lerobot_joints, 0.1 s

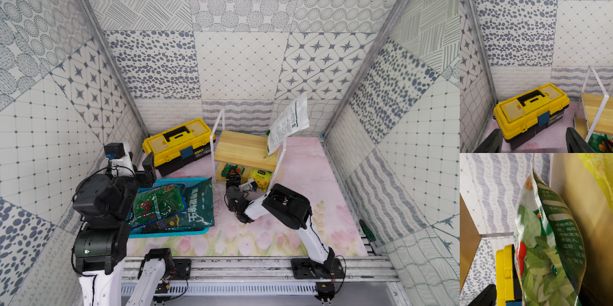R joints 55 129 60 62 52 96, 400 35 83, 99 4 -10, -10 1 -99, 68. L joints 4 38 74 -40 4 1, 224 312 450, 100 0 -8, 0 -100 1, 60. Camera -114 62 878, 63 -2 -77, -1 -100 2
{"right_j1.pos": 54.7, "right_j2.pos": 129.0, "right_j3.pos": 60.1, "right_j4.pos": 61.6, "right_j5.pos": 52.2, "right_j6.pos": 96.0, "right_grip.pos": 74, "left_j1.pos": 3.7, "left_j2.pos": 38.4, "left_j3.pos": 74.3, "left_j4.pos": -39.6, "left_j5.pos": 3.9, "left_j6.pos": 0.7, "left_grip.pos": 65}

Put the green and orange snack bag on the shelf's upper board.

{"right_j1.pos": 54.6, "right_j2.pos": 128.9, "right_j3.pos": 60.4, "right_j4.pos": 61.4, "right_j5.pos": 51.0, "right_j6.pos": 95.8, "right_grip.pos": 74, "left_j1.pos": 3.7, "left_j2.pos": 38.4, "left_j3.pos": 74.3, "left_j4.pos": -39.6, "left_j5.pos": 3.9, "left_j6.pos": 0.7, "left_grip.pos": 65}
